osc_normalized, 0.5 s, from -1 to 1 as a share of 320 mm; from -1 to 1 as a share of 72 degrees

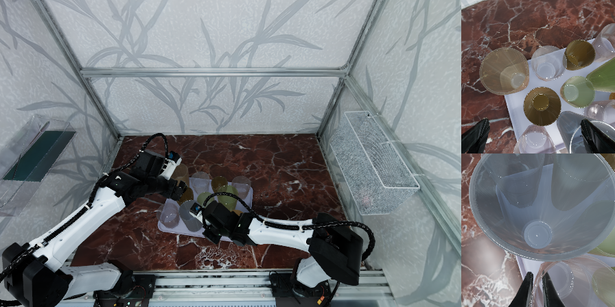R 187 29 92, 35 56 -75, 87 -49 3, 12. L 303 145 203, 52 -28 -80, -47 -88 0, 95. Camera -118 -60 883, 64 -1 -77, -1 -100 0

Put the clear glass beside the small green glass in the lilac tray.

[0.000, 0.000, -0.001, 0.000, 0.004, 0.001, 0.36, 0.000, 0.000, 0.000, 0.000, 0.000, 0.000, -1.00]
